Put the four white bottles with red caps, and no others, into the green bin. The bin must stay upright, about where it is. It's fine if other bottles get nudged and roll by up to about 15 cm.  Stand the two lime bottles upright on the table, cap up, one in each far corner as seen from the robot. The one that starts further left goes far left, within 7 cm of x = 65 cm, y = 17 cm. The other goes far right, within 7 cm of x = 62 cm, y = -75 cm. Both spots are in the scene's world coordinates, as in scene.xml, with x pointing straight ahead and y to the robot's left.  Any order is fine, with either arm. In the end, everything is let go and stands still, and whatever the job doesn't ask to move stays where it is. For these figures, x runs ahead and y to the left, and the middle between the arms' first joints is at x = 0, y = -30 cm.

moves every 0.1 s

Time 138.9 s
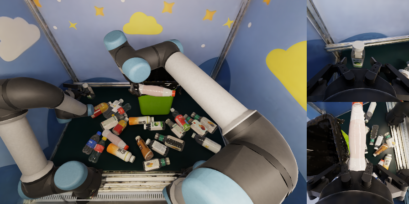C550 R486619372521596517481522404049 L365688435515558580598499483080

R501494500
R501496500
R500497500
hold
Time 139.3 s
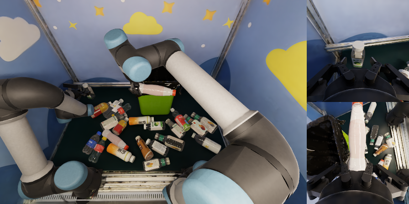C550 R486618372521596518480522404049 L365688435515558580598499483080

hold
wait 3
R499501503500499501490
R498499511499496502490
R497496524498492505490
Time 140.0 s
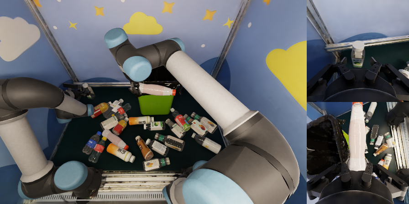C550 R486618372520596518481522404049 L365688435515558580598499483080

R496492539497488508490
R497488555497483511490
R498484568497479513490
R501481578499476515490
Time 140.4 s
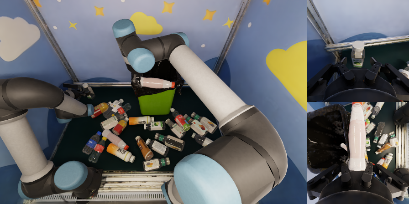C550 R485615383509598517492518402049 L365688435515558580598499483080

R505478583501474515490
R509477584504474515490
R513478579506476513490
R514480568507479511490
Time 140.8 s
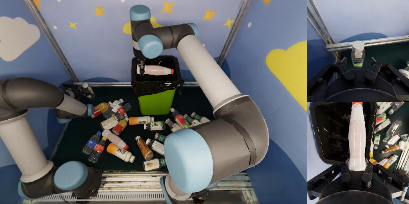C550 R486609403493598520510520403049 L365688435515558580598499483080

R512485553506484508490
R509490535504490505490
R505495521502494503490
R503498512501497501490
